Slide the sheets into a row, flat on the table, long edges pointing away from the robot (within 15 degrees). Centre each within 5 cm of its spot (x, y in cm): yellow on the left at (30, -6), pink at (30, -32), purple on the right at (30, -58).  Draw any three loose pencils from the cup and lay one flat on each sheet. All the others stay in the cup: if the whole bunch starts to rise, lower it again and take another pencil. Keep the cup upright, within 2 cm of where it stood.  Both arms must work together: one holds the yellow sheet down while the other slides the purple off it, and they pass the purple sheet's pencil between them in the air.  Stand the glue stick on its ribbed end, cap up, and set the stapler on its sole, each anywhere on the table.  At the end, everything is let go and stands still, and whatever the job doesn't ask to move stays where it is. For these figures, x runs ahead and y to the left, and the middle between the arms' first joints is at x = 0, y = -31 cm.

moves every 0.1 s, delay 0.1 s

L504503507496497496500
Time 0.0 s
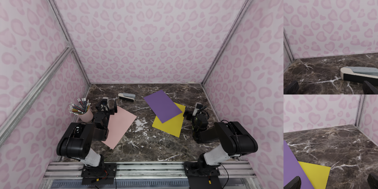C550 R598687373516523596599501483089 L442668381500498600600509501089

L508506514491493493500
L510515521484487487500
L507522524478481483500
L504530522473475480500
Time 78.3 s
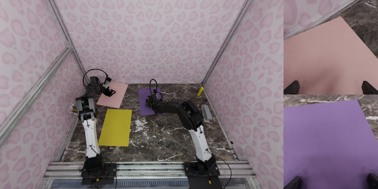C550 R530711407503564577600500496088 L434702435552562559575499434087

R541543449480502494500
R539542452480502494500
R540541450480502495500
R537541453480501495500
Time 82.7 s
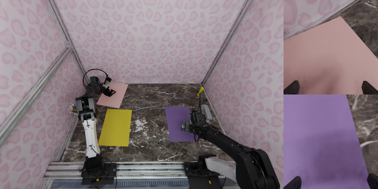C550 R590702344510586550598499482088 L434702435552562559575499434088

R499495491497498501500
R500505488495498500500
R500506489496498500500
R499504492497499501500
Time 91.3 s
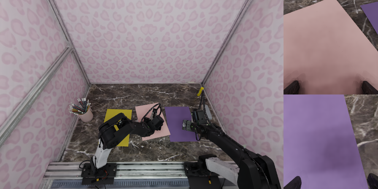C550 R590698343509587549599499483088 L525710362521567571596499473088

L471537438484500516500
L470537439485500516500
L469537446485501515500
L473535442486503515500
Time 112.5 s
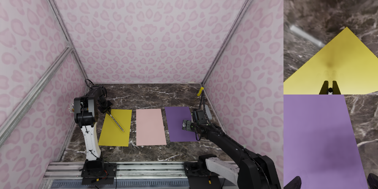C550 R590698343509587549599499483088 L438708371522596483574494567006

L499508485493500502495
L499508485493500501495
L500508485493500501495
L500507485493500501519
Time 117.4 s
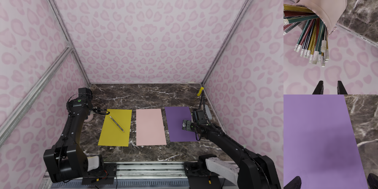C550 R590698343509587549599499483088 L398665347436573522518543411019

L489493511503504507500
L491489512505502505500
L492489511506501504500
L492490510506500503500
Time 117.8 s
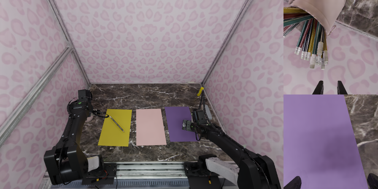C550 R590698343509587549599499483088 L397666347434571524511540409019

L492490509506500503500
L494491507505499503500
L496493506504500502500
L498495504503500501500
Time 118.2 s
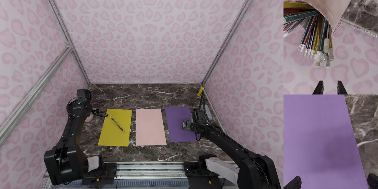C550 R590698343509587549599499483088 L395664349433569526510543410019

L499497502
hold
hold
hold
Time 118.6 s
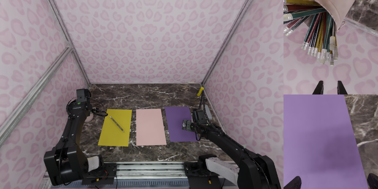C550 R590698343509587549599499483088 L395663350432568528509546411019

hold
L495507502
L491512504
L489516506500500500500
L491518508
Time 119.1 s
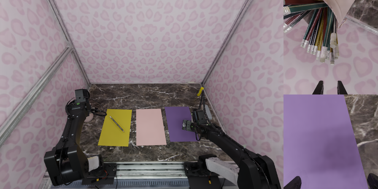C550 R590698343509587549599499483088 L392663350431567527510547412019

L494518510
L495516510
L497513508
L497514506
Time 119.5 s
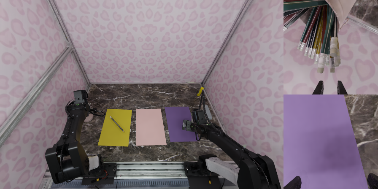C550 R590698343509587549599499483088 L389666351430566527510547412019

L497515505499502498500
L497517504498502497500
L498517505498502497500
L500514505498502498500
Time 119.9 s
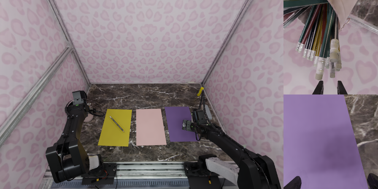C550 R590698343509587549599499483088 L387667352430566528510547413019

L501512504499502498500
L502511503498502498500
L502511503498501498500
L503510502498501497500
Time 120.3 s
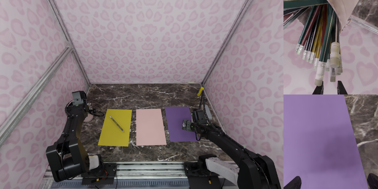C550 R590698343509587549599499483088 L387668352430566528510548413019

L502510502498501497500
L502509502
L502506501
L501504500
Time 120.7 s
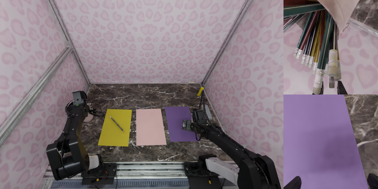C550 R590698343509587549599499483088 L387670353432568528510546412019

L501502500
hold
hold
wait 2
L500500499500500500481
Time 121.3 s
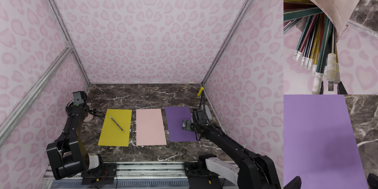C550 R590698343509587549599499483088 L388671353432568528510546412019

L500500499500500500481
L500500499500500500494
L500500499500500500495
L500500499500500500495
L500500499500500500495
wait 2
L501493496
L503487492
L504481489
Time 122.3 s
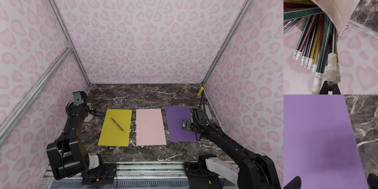C550 R590698343509587549599499483088 L388671353432568528510546412006

L504475487
L503477491
L501481496
L500487499
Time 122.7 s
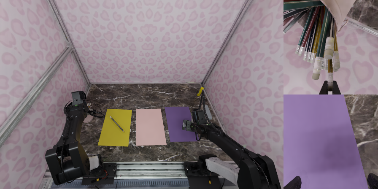C550 R590698343509587549599499483088 L389667349433569527510545411006

L499488500
L499489500
L499489500
L499490501
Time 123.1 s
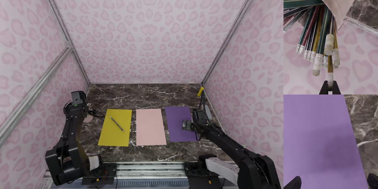C550 R590698343509587549599499483088 L389667349433569527510545411006

L499492501
L499494502
L499495502
L499496502
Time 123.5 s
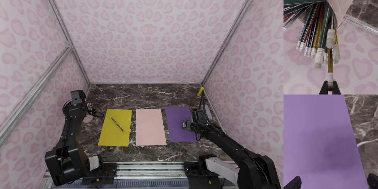C550 R590698343509587549599499483088 L389665349433569527510545411006

L499497502
L499498502
L500498502
L500499502
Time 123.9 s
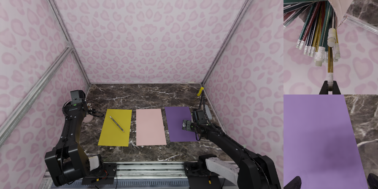C550 R590698343509587549599499483088 L389665349433569527510545411006

L500499502
L500499502
hold
hold
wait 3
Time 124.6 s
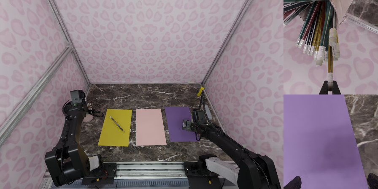C550 R590698343509587549599499483088 L389664349432568528510546412006

hold
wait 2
L502494492498500500495
L504489484496500499495
L505481480496500499495
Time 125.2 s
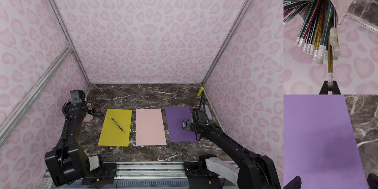C550 R590698343509587549599499483088 L389663349432568528510546412006

L506478478496500499495
L507479477495500499495
L507482477494500498495
L508483476494501498495
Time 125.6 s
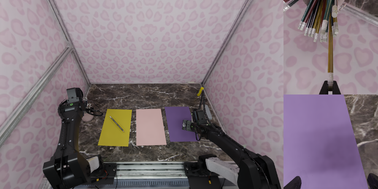C550 R590698343509587549599499483088 L390654345431567529510548413006

L508483476493501497495
L509483475493501497495
L509483474492501497495
L509482473492501496495
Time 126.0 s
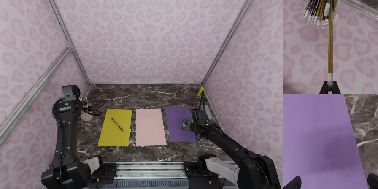C550 R590698343509587549599499483088 L391644341431566529510549413006

L508479472492501496495
L506472477497499496495
L503469483503498497495
L503480484511492495495
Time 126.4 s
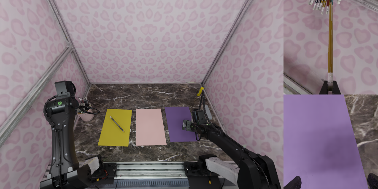C550 R590698343509587549599499483088 L392632336430565531510552415006

L504494484517487493495
L513508485524483490495
L520515487530480488495
L533524497533482486495
